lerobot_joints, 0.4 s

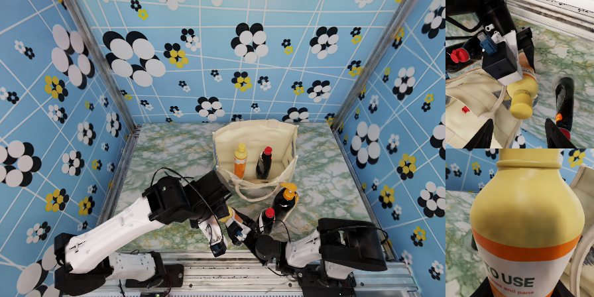R joints 80 96 20 69 40 -18, 173 36 134, 77 64 -10, 62 -69 38, 45. L joints -64 71 87 -80 -5 101, 131 80 278, 26 -34 -90, -24 88 -41, 56. Camera -112 63 898, 62 0 -79, 0 -100 0
{"right_j1.pos": 80.1, "right_j2.pos": 95.7, "right_j3.pos": 19.6, "right_j4.pos": 69.4, "right_j5.pos": 39.6, "right_j6.pos": -18.3, "right_grip.pos": 49, "left_j1.pos": -63.6, "left_j2.pos": 70.8, "left_j3.pos": 87.3, "left_j4.pos": -80.3, "left_j5.pos": -5.0, "left_j6.pos": 100.9, "left_grip.pos": 61}

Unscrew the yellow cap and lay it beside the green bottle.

{"right_j1.pos": 80.1, "right_j2.pos": 95.7, "right_j3.pos": 19.8, "right_j4.pos": 69.0, "right_j5.pos": 39.6, "right_j6.pos": -18.3, "right_grip.pos": 0, "left_j1.pos": -60.9, "left_j2.pos": 75.5, "left_j3.pos": 86.1, "left_j4.pos": -79.1, "left_j5.pos": -4.1, "left_j6.pos": 100.6, "left_grip.pos": 61}
